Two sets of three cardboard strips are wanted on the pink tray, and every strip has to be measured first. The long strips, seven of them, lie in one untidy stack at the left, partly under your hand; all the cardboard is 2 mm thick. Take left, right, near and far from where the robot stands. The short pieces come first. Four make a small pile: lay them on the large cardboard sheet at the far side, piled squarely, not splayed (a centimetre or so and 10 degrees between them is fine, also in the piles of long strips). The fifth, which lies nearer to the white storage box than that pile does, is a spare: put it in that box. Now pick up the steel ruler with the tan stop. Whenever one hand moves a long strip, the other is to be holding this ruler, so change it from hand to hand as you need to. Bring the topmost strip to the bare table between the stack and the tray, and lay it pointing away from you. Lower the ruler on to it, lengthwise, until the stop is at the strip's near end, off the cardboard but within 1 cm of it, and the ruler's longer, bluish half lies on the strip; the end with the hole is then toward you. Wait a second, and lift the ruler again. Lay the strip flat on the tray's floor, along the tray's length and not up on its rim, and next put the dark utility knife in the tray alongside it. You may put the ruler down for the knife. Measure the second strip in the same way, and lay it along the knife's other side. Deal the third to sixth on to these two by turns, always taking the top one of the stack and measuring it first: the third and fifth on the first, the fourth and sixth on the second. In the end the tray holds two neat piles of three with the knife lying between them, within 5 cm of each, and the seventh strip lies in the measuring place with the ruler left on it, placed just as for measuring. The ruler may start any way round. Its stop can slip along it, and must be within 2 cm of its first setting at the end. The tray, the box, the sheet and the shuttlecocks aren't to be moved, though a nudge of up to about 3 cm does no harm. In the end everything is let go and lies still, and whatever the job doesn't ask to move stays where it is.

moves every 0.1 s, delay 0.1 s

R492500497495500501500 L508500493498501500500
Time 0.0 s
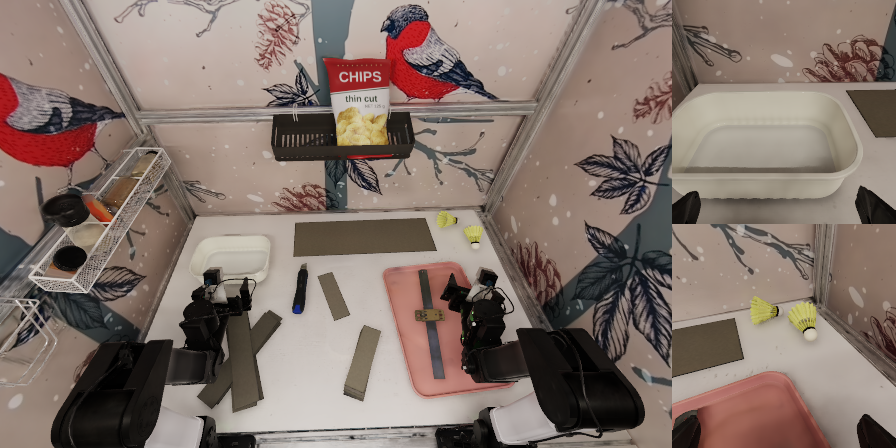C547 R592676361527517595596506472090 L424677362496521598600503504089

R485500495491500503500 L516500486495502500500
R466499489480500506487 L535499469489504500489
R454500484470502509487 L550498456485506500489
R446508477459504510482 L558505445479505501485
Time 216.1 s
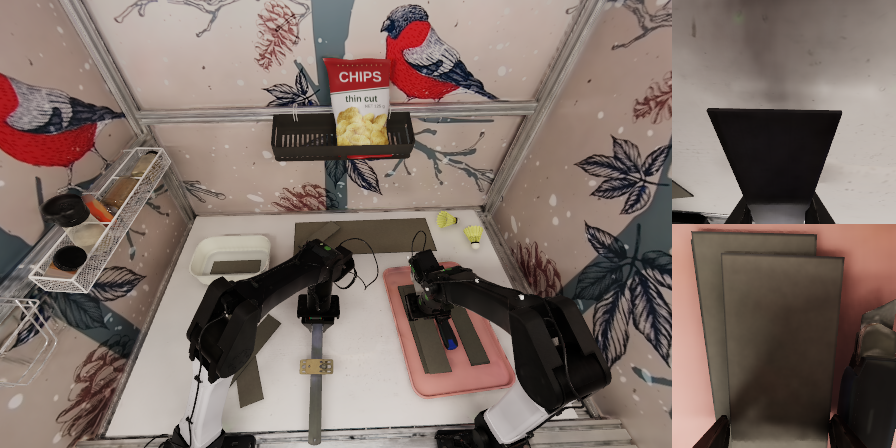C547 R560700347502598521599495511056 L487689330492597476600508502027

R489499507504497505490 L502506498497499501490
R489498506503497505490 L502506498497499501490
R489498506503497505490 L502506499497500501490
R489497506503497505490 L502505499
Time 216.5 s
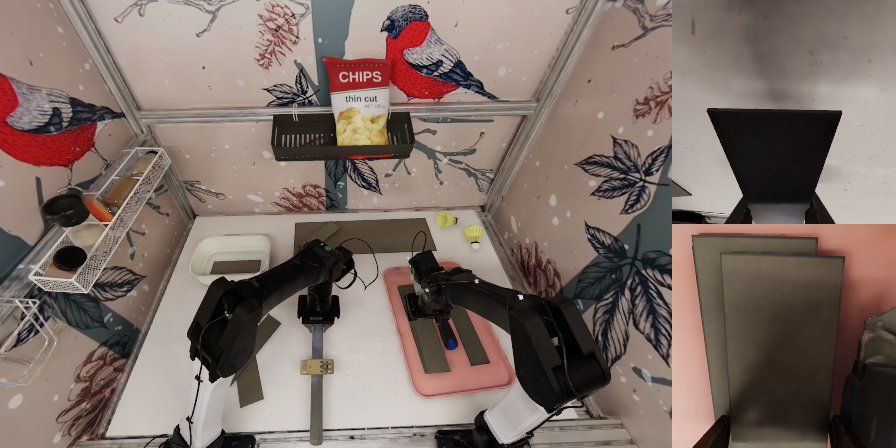C547 R560700347502598521599496511056 L487689330492597475600509502027

R489497506503497505490 L501504499
R490497505502497504490
R492496504502497503490
R495496503502498502490
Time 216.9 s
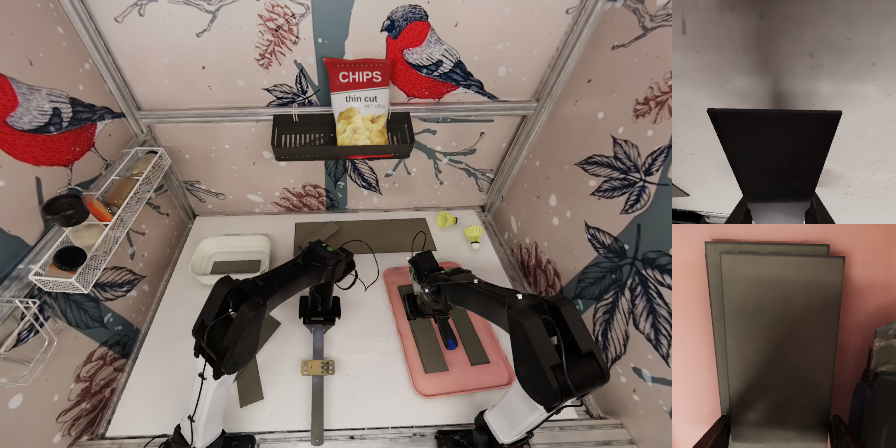C547 R558701348499598522599498512056 L487691330492596473600509502027

R497496503
R499496502
R500497502
R501497501
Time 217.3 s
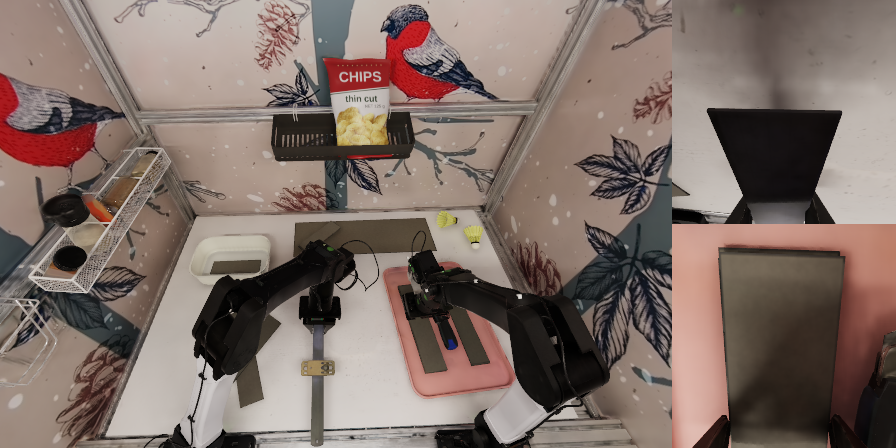C547 R558701348497597523599500514056 L487691329491596473600510502027

R501497501
R501497501
R501497501
R500497501
R500497501
R500497501
R500498501
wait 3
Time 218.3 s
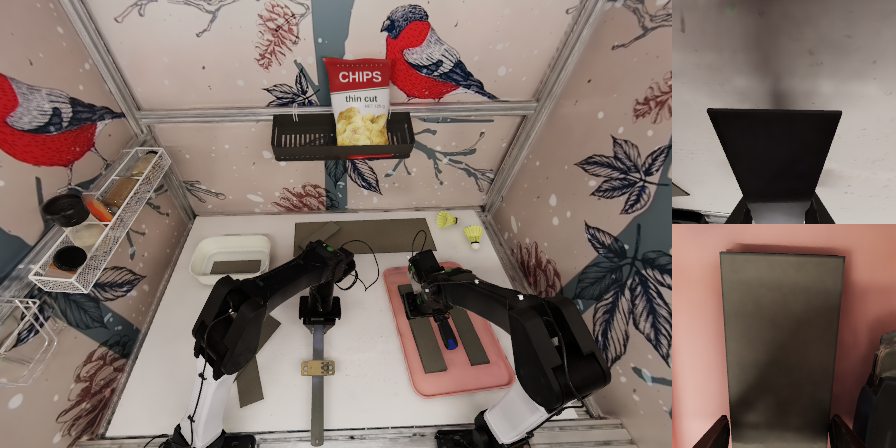C547 R558700349497597523599500514056 L487691329491596473600510502027

R500500500500500500514
R500500500500500500512
R500500500500500500509
hold
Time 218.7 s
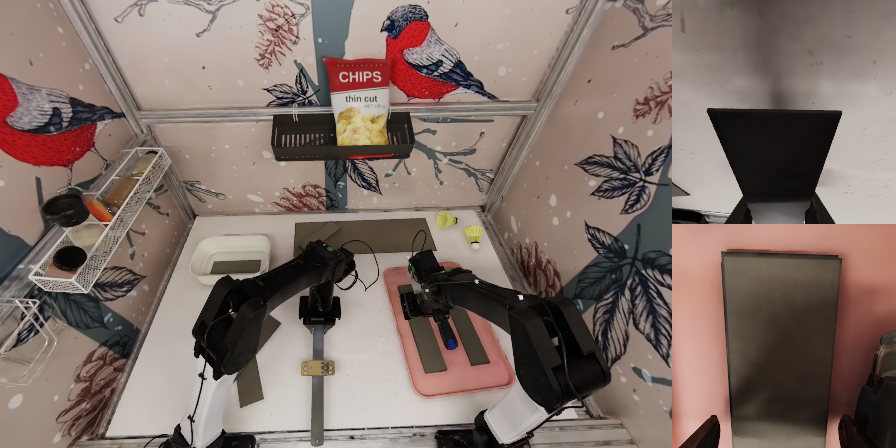C547 R558700349497597523599500514067 L487691329491596473600510502027

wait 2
R500490500
R500481500
R494463494500496500500
R488450489499491500500
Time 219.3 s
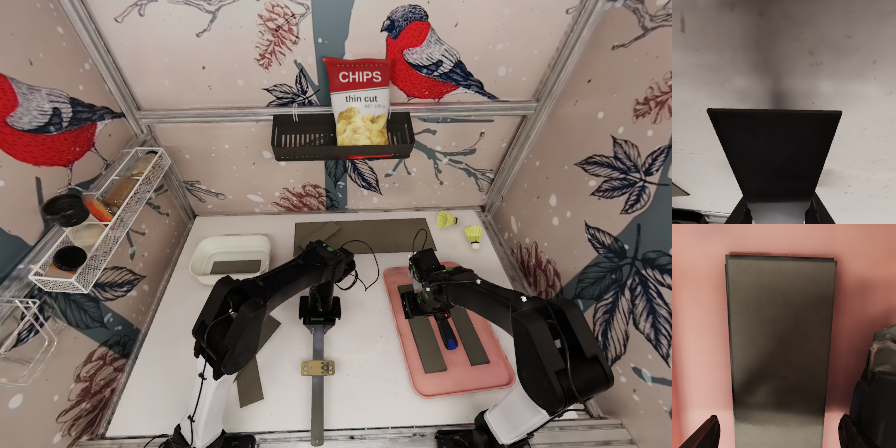C547 R557696349497597525599500514067 L487691329491596473600510502027

R474461472498476498500
R463480457496463496500
R456501443493454494500
R455511439492450493500
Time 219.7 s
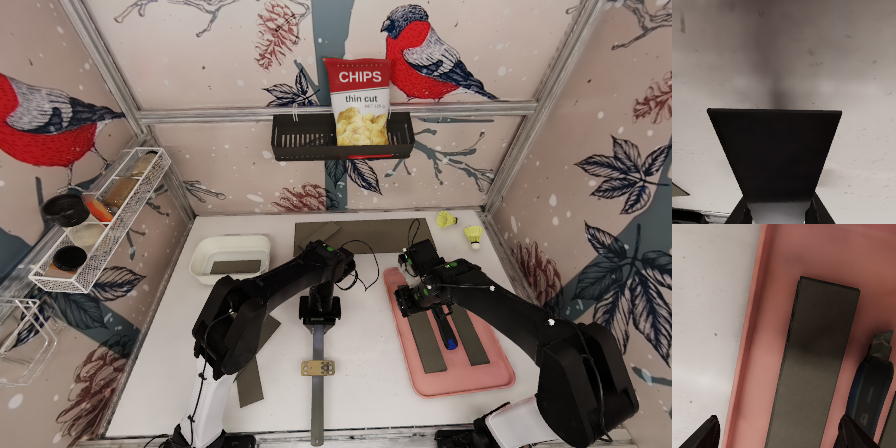C547 R548683344491596528593498537067 L487691329491596473600510502027

R456513440493449493495
R455510443495448493495
R455508445496448494500
R456508445496449494500
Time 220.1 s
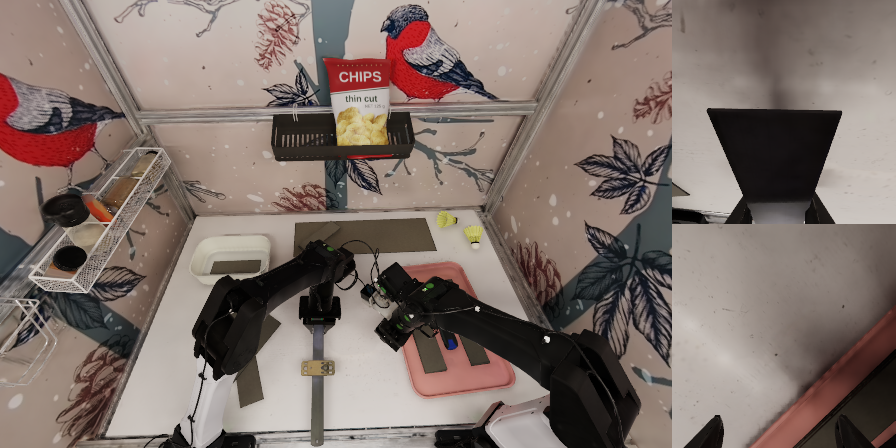C547 R532685326485597517560495580063 L487691329491596473600510502027

R460509450496452494500
R463509456495456494500
R465509469496466495500
R466508476496476496500
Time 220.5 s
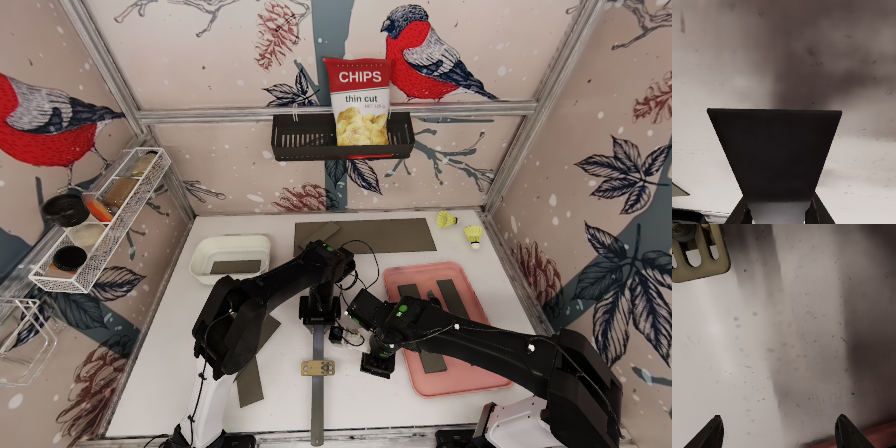C547 R518686312482598508515495599063 L487691329491596473600510502027

R465509484497486497500
R463510488497493497500
R466510492497497497500
R470509495497500498500
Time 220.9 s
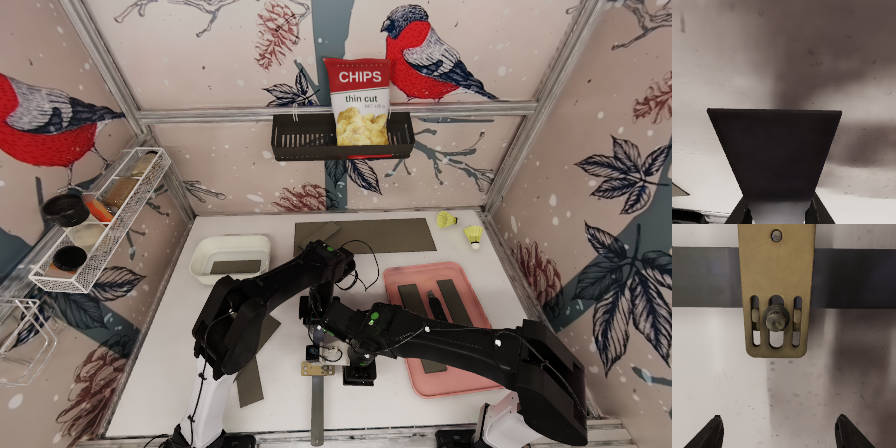C547 R506687307483598504498495600063 L487691329491596473600510502027

R478508497497502498500
R483508498497502498500
R486508497497502497500
R488508496497501497500
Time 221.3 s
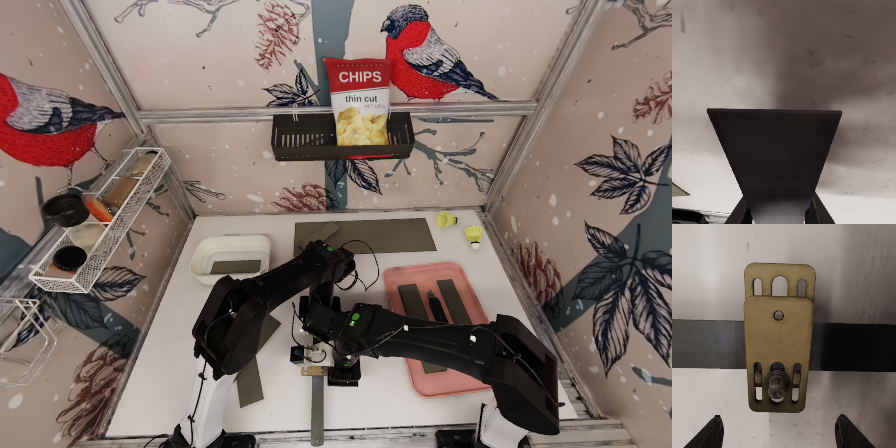C547 R499688307482598504497495600063 L487691329491596473600510502027

R492508495497501497500
R498508495497501496500
R500509495497501496500
R500509495497501496500
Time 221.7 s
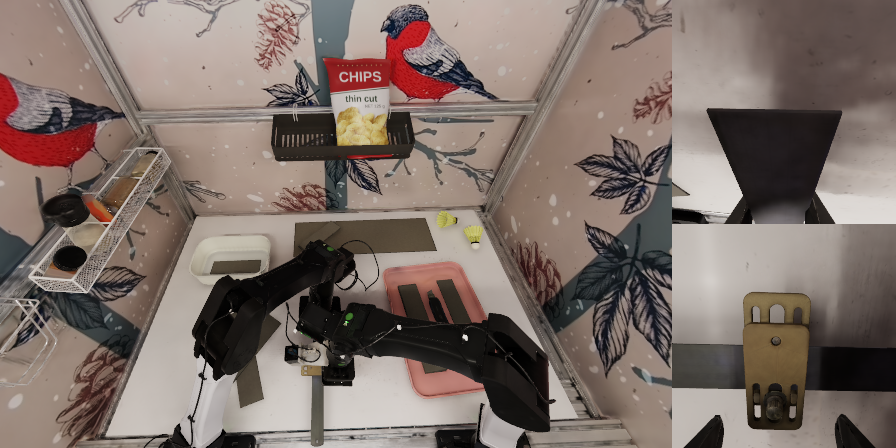C547 R496688307481598504497495600063 L487691329491596473600510502027

R501509495497501496500
R501509495497501496500
R501507496498501497500
R501504497
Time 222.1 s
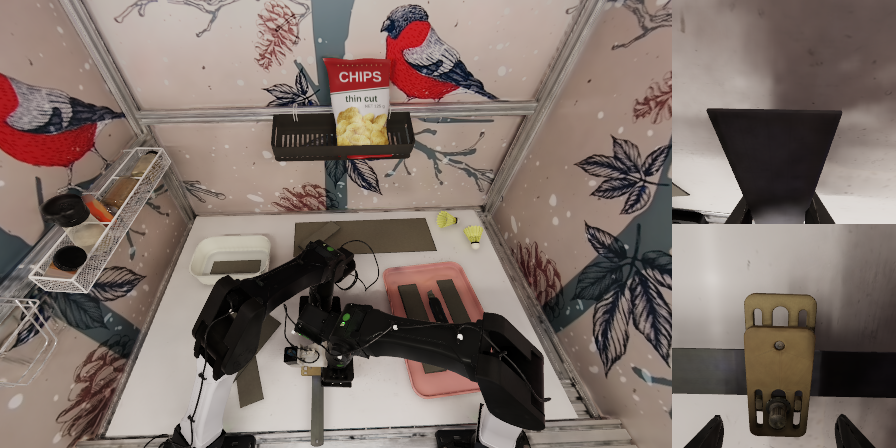C547 R496690307484599503498497600063 L487691329491596473600510502027

hold
hold
hold
hold
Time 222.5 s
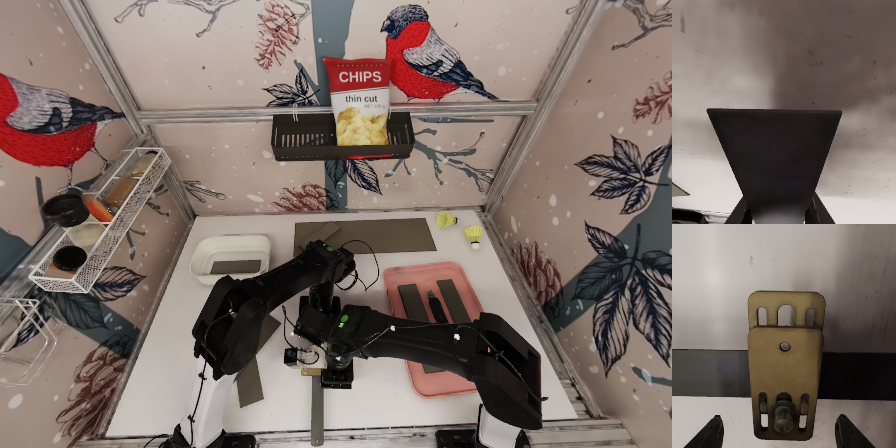C547 R496690306485599502498497600063 L487691329491596473600510502027

R500499500500500500485
R499499500500500500485
R499499500500500500462
R500500500500500500470
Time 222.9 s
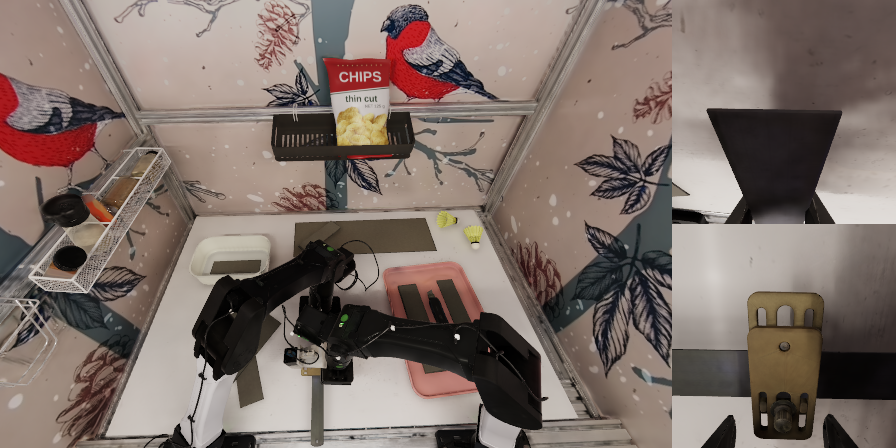C547 R496689306484599502498497600035 L487691329491596473600510502027

R501500499500500500484
R501500500500500500487
R501500499500500500487
R501500500500500500487
R501500500
R501500500
R501500499 L500500500500500500524
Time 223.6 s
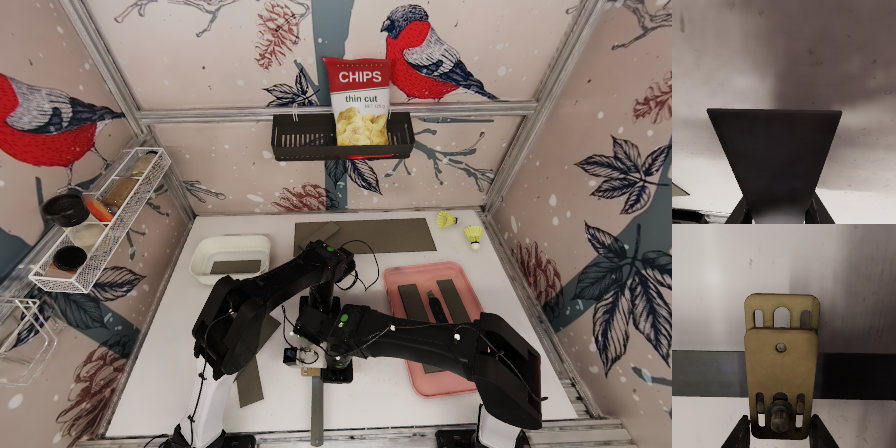C547 R496689306484599502498497600032 L487691329491596473600509502027

R501500500 L500500500500500500524
R501500500 L500500500500500500516
R500500499
R500500499
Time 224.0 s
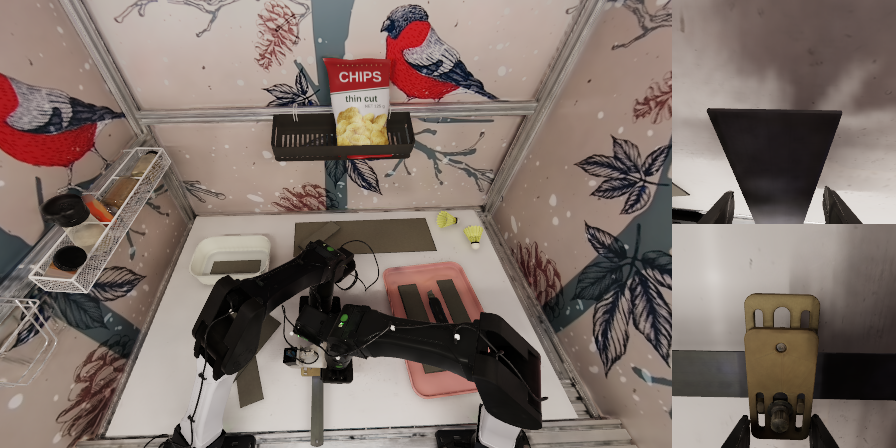C547 R496689306484599502498497600032 L487691329491596473600509502049

R501500500
R501500500 L500492502500500500505
L500485504500500500505
L500479505500500500507
L500476506
R504500498 L480485502503507499505
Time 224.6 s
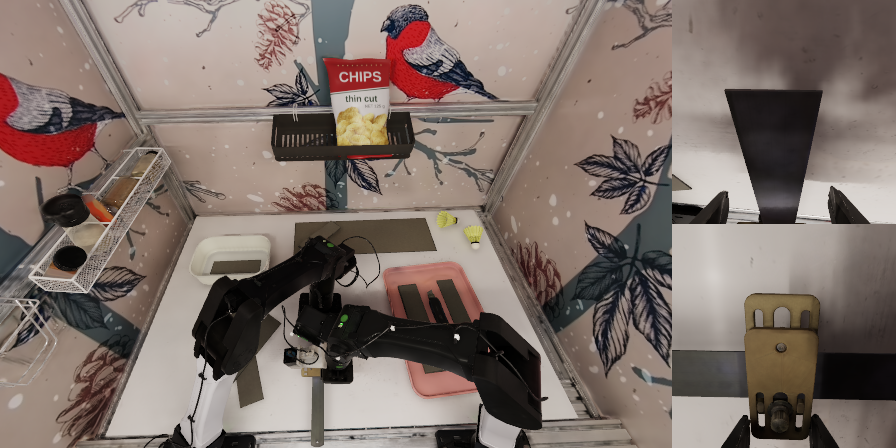C547 R496690306485599502498497600032 L488687330492596474600509502057

R507500496499500502490 L461493499506514497500
R516500491497500504490 L439502497512522495500
R521496488497500508490 L431504505518528491500
R525492485497500512490 L431508511523532488505
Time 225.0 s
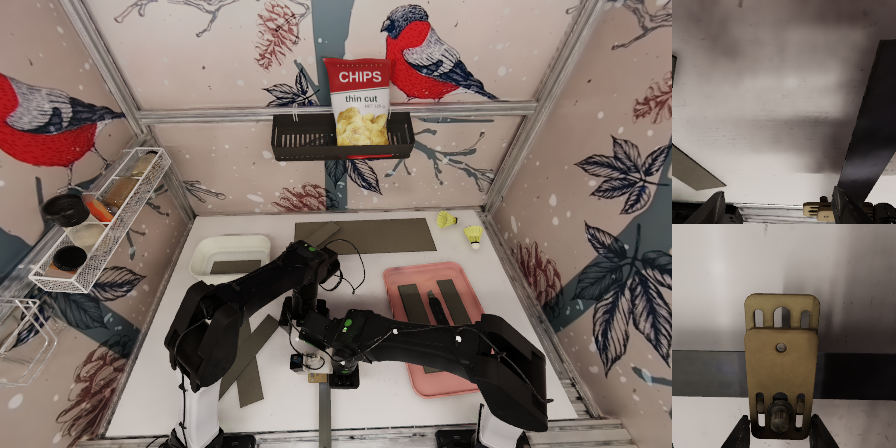C547 R502693303487599499498501600032 L474686325491597476599507490060

R526492485496501514490 L434512515525535487505
R524493487496501515490 L442513518524535489500
R521495487496500514490 L450512519523534490500
R512495491498499512490 L467513521519528493500
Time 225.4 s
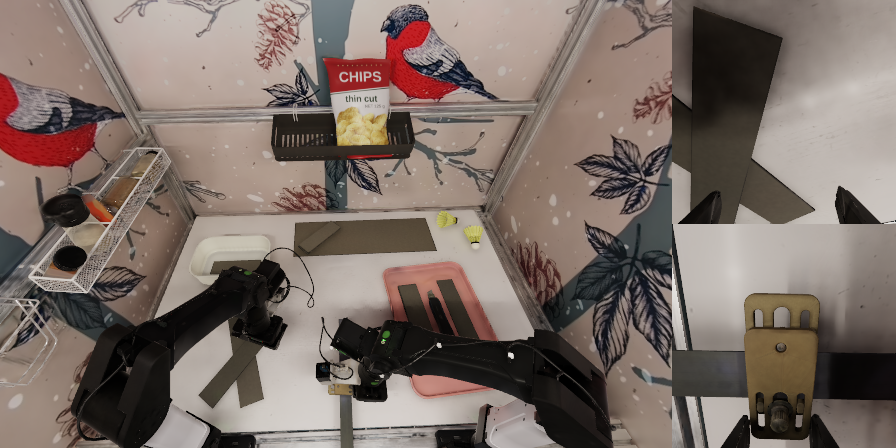C547 R514692296479598494500506600032 L450690322499600493594498466065

R505495495499498510490 L478515519515522495500
R497494500500498508490 L492519518511516497500
R494495503501499507490 L499521516509510497500
R493495504501499506490 L502517515508506498500
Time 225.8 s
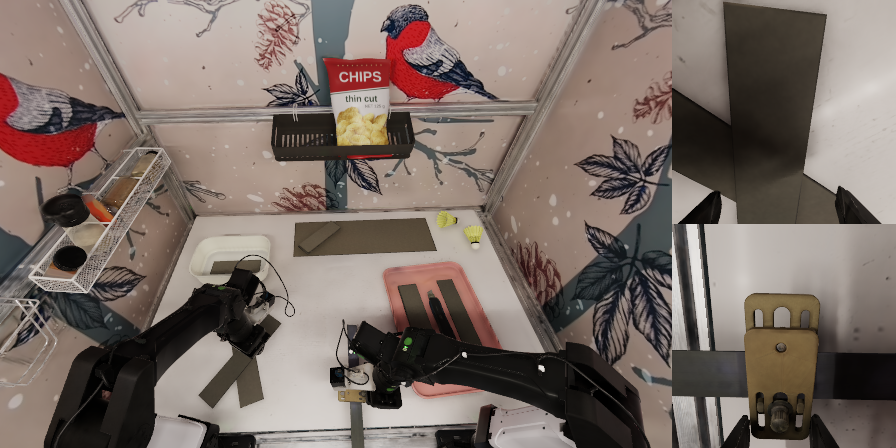C547 R518692293474596491500509600032 L442696323502600502586499449065

R494495504501499505490 L502514514506503498500
R494494505501499505490 L502511513505502498500
R495494505502499504490 L502510511504501498500
R495495504502499504490 L501509508503500498500
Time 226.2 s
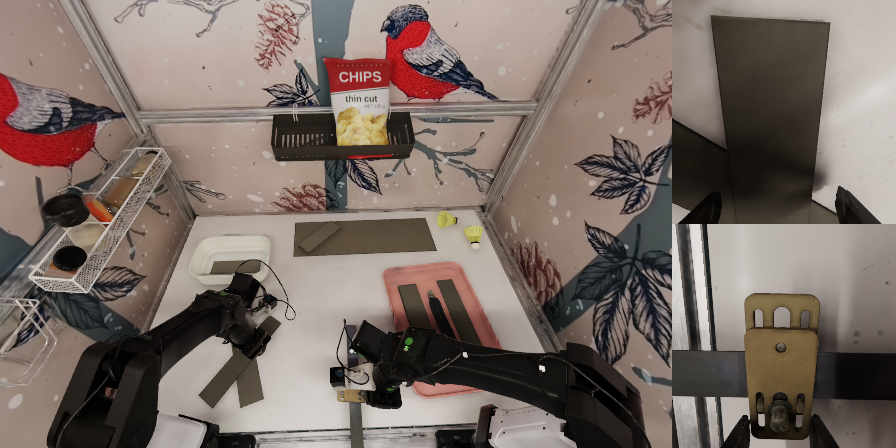C547 R517692293471595491499509600032 L442701325503600506584501445065

R496496502501499503490 L501509507
R498498502 L501507507
L501505507
L501503507
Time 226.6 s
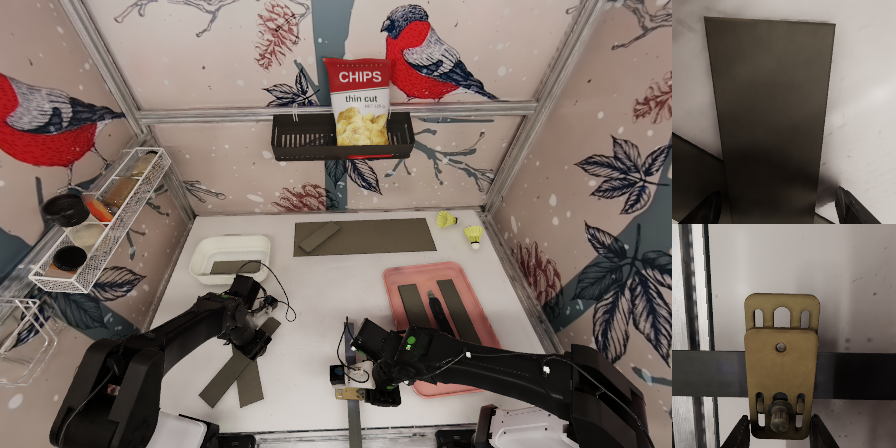C547 R517691294469595492498508600032 L442702325503600507584501445065

L501503506
L501503505
L500502504
L500501503
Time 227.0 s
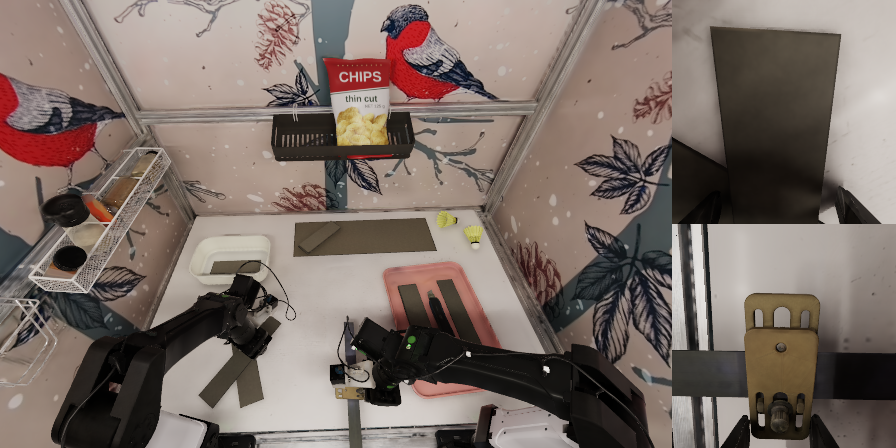C547 R517691294469595492498508600032 L442703326504600507584501446065

L500501502
L501501502
L501501502
L500501502
L500501502
L500501502
L500500502
hold
L500500502501500500474
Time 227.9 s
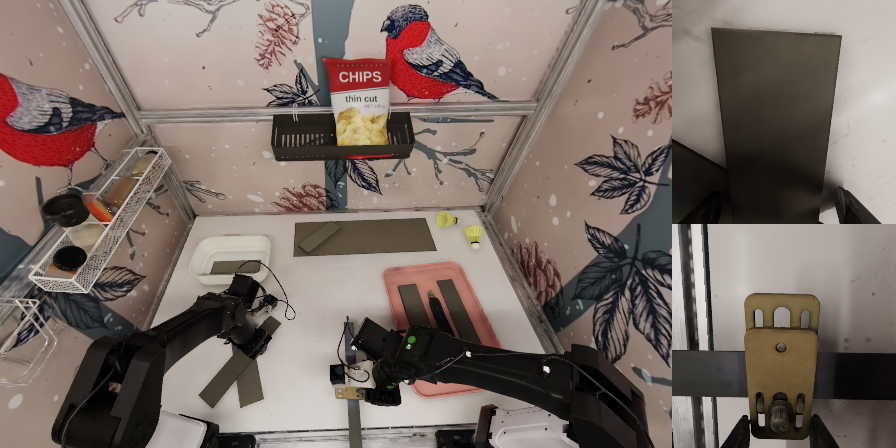C547 R517691294469595492498508600032 L442703326504600507584500446065

L500500502501500500474
L502500499499501499487
L502500498499501500490
L502500498499501500490
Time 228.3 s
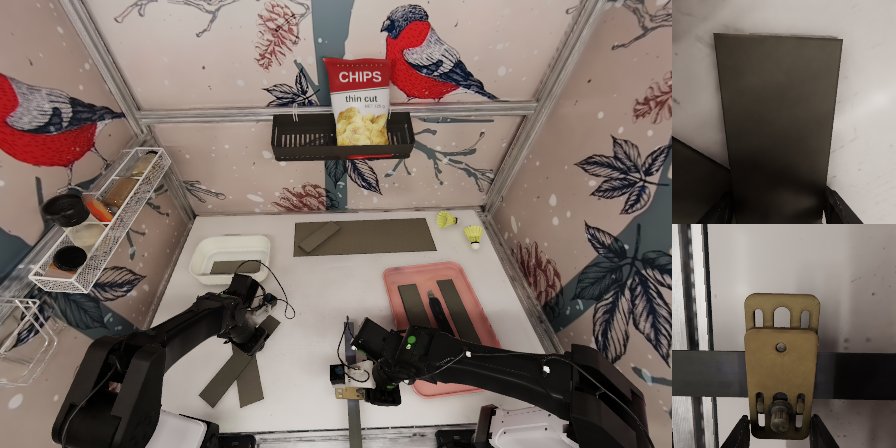C547 R517691294469595492498508600032 L442703327504600509584501446050

L502500498499501500490
L501490498
L501479499
L517465506499495499490
L533452515501489500490
L557460526502480500490
L568477528499472501490
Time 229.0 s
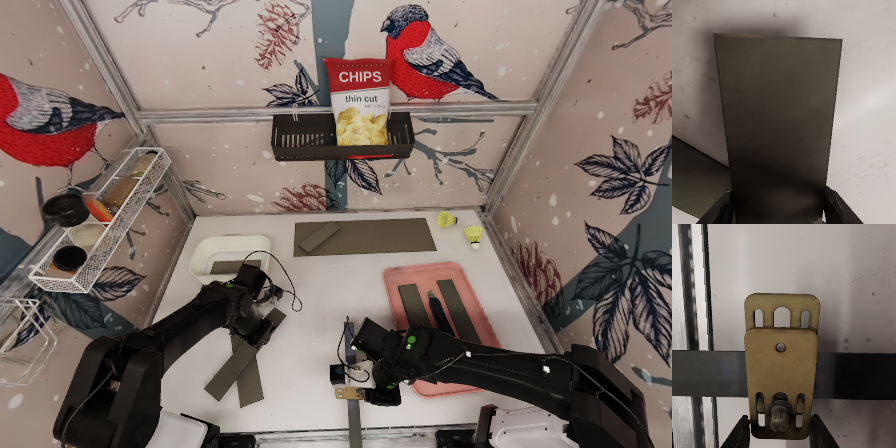C547 R517691294469595492498508600033 L453692333507599511585500447050

L568495526496466502490
L565498528497462503490
L555493528501463503490
L548490527502466503490
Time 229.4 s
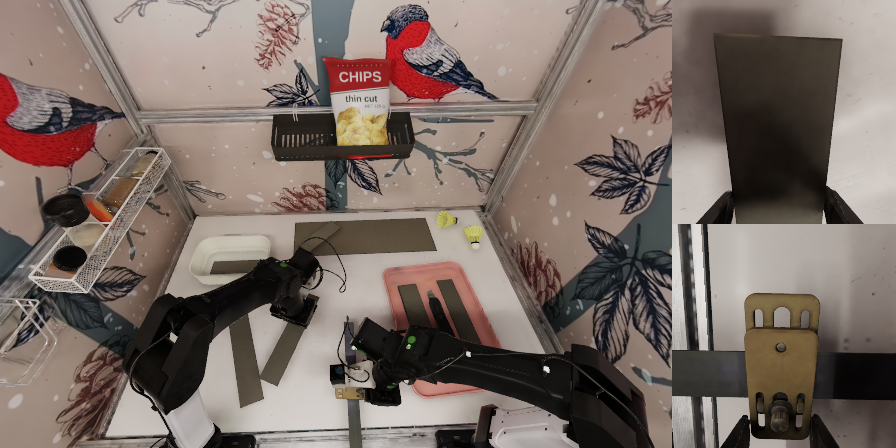C547 R517691294469595492498508600033 L476693340506600506594496467050

L534491522502471504490
L525494517501474505490
L516498511501479505490
L511500508501484505490
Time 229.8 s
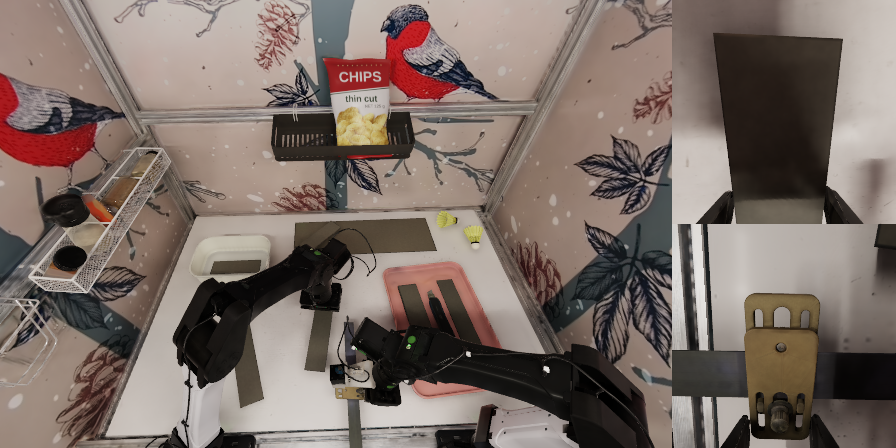C547 R517691294469595492498508600033 L492693348505600508599496490050

L504507506502489505490
L501514506502492505490
L497513505503494505490
L497511505503496504490
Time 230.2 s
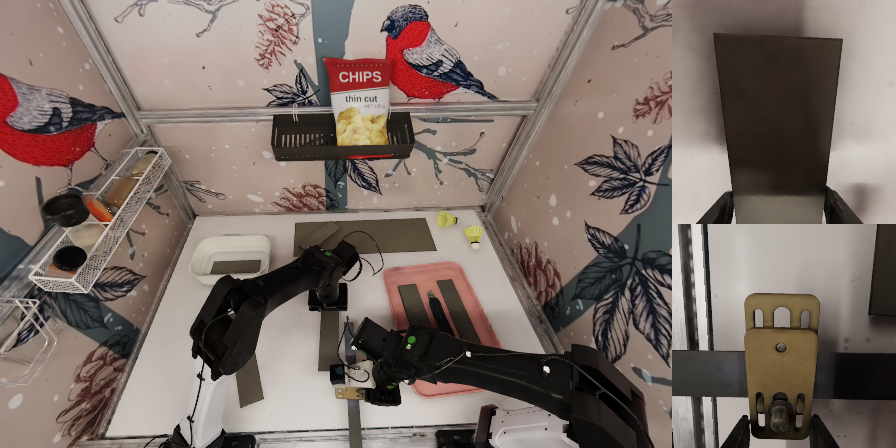C547 R517691294469595492498508600033 L495697349503600506600497499050

L496508504504497504490
L495508503503497504490
L494509502503497504490
L494509502503497505490
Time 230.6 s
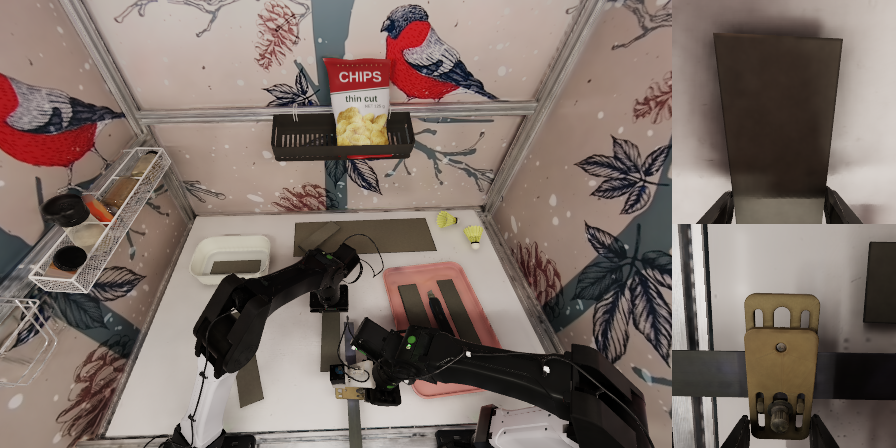C547 R517691294469595492498508600033 L495701349504600507600497500050

L494506502503498505490
L495502503503498504490
L494500502502498504490
L494500501502498505490
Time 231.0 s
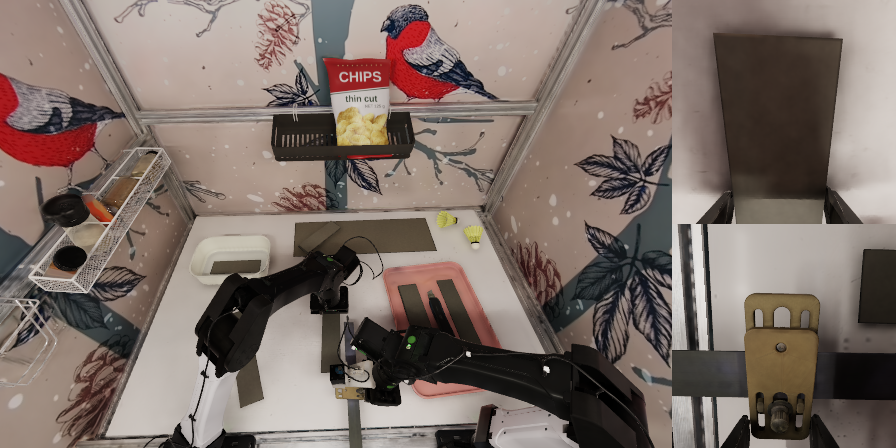C547 R517691294469595492498508600033 L495702349504600507600496500050

L493500501502498505490
L493499501502498505490
L494499501502498504490
L496499500501498503490
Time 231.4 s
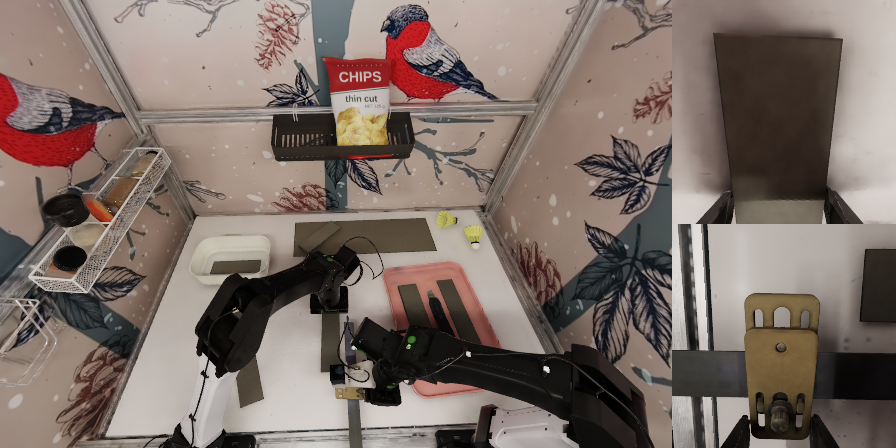C547 R517691294469595492498508600033 L495702350501600509600498501050

L497499500
L498500499
hold
hold
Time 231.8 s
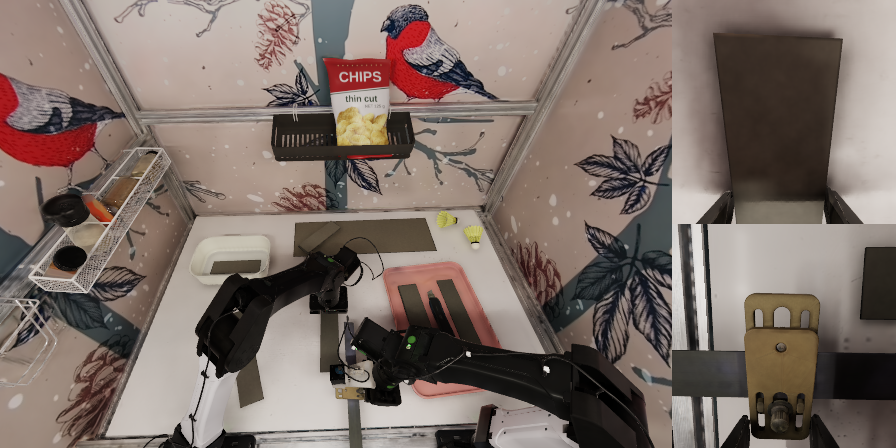C547 R517691294469595492498508600033 L494702350499600510600500502050

hold
hold
L501499500500500500525
L501499500500500499525
L501499500500500499516
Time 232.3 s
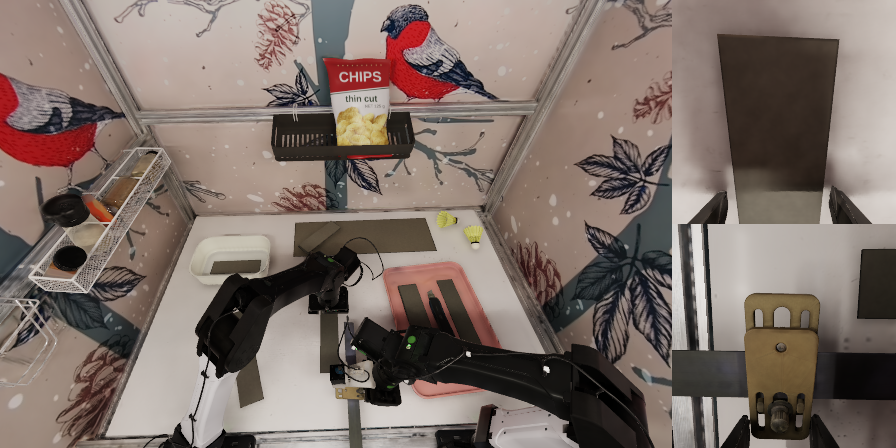C547 R517691294469595492498508600033 L494702350499600509600501502073

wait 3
R491502505 L501489501
R483503509 L501478501
R469506518500499499490 L501464501500500499509
R458509524 L502452502501500499509
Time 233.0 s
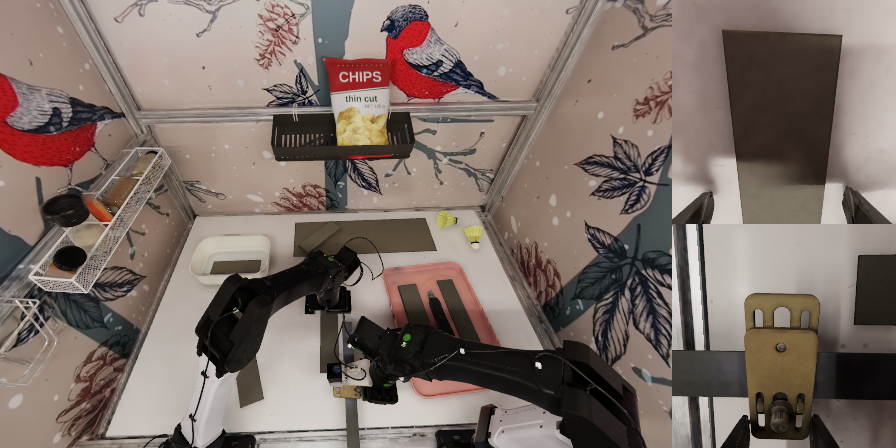C547 R513692296471595491498509600033 L494700350498600508600502502077

R463513521 L501455501501501499506
R473517515502498502490 L499461498
R487516507 L497472496
R492514504 L498478497
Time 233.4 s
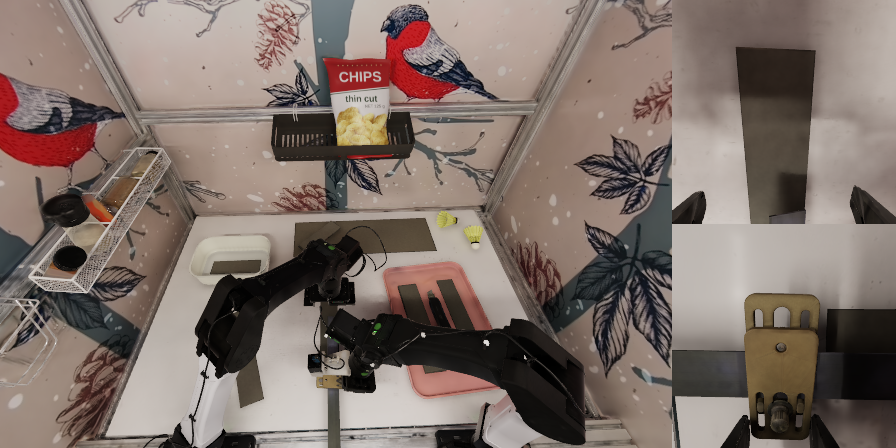C547 R505696301471595490498509600033 L494693351498600508600502502083

R494512503 L500481499502501498500
R496513502 L501481501503501497500
R499516500 L502481502504501497500
R501517499 L502481502504501497500
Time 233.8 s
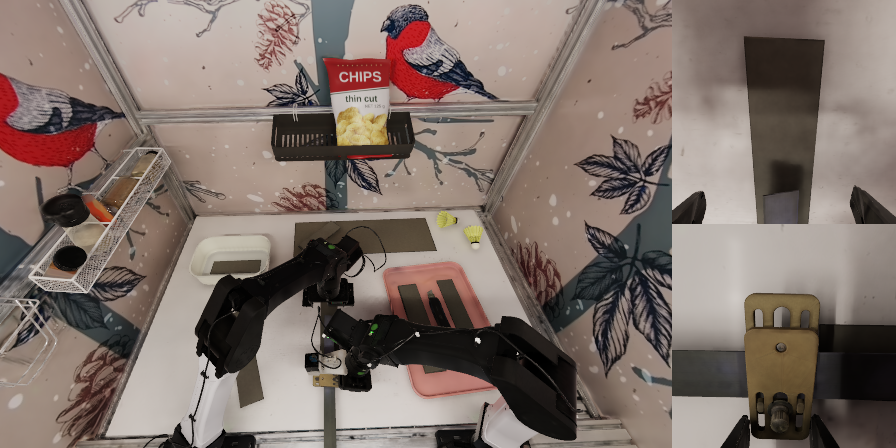C547 R503697302469595492497508600033 L493692349497600506600503502083

R501514499 L502483502503500497500
R501511499 L502489501
R501509499 L501496501
R502509499
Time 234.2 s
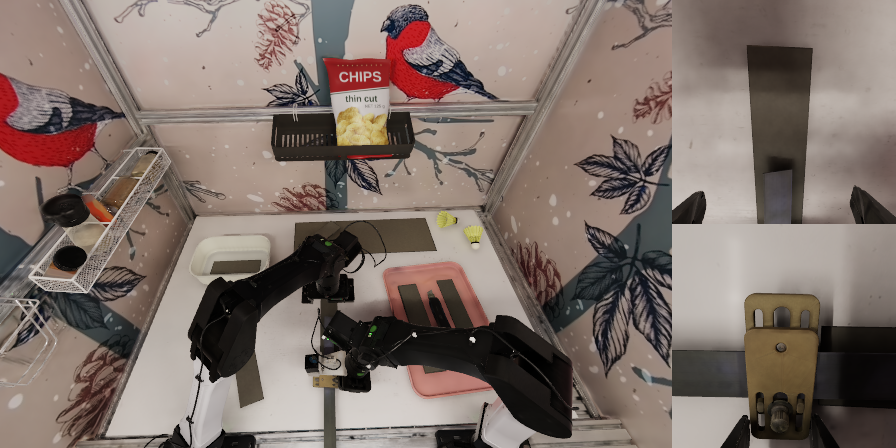C547 R502699302469595492497508600033 L494687350500600510600500502083

R502509498 L500502500
R502509498 L501502500
R502508498
R501505499
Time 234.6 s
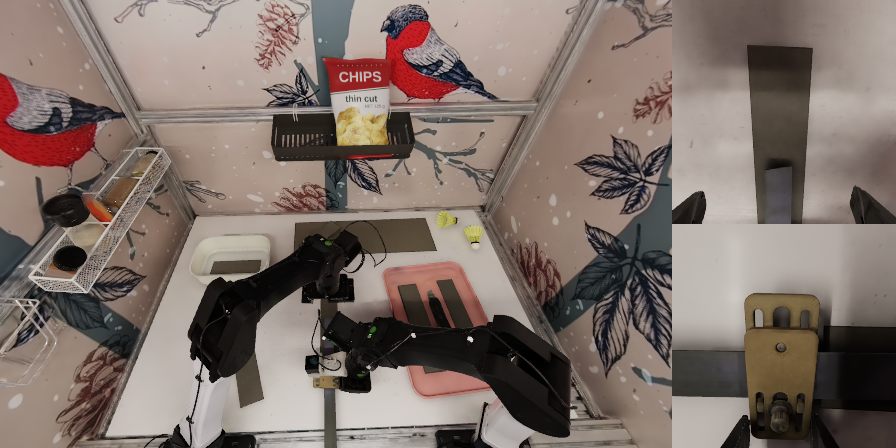C547 R503701302470595491497508600032 L494687350499600510600500502083

hold
hold
hold
L500502500
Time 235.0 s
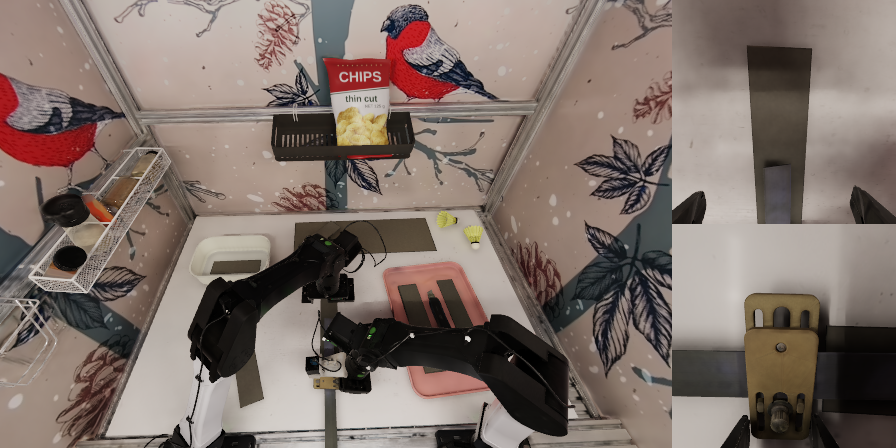C547 R503701302470595491496508600032 L494687350500600510600500502083

L500502500
L500502500
L500502500
L500502500
L500502500
hold
L500502500
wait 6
R501501502
R501501503
R500501503
R500501502
hold
hold
hold
hold
hold
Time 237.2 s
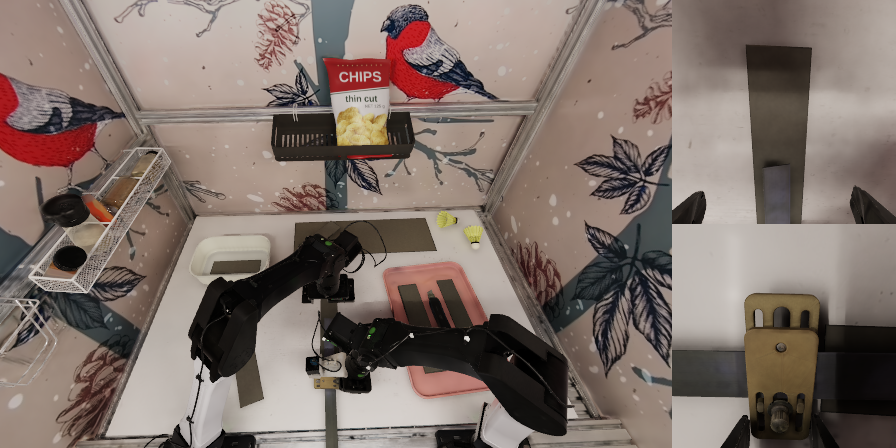C547 R503702302470595492496507600033 L494687350500600509600500502083

hold
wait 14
R500492499502501499490 L498501494497500501500
R500484500505501497490 L495502488494500501500
R497475503508502495490 L493503481491500502490
